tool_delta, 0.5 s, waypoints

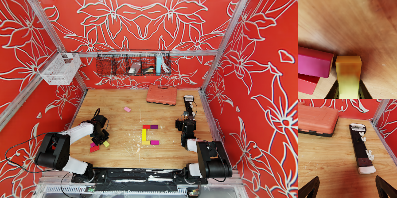R 249 813 470, 18 44 88, 98 -15 -12, 93. L -343 883 340, 0 100 0, 66 0 75, 28. Camera 899, -2 77 64, 100 2 0

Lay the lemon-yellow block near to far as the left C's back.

R500500500500500500501 L500499475500500500488
